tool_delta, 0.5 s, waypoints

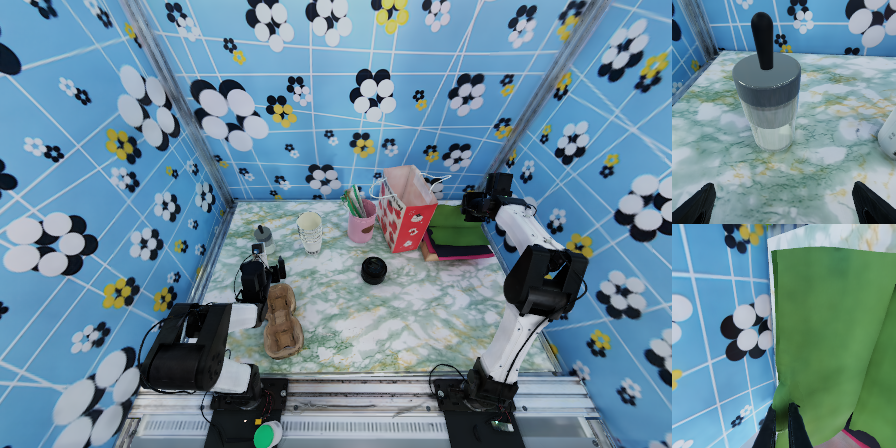R 473 634 605, 2 71 70, -3 70 -71, 8. L -248 719 426, -12 40 91, 99 2 12, 93. Camera 797, 0 77 64, 100 0 0

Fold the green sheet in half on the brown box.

R501541466538501500498 L500500500
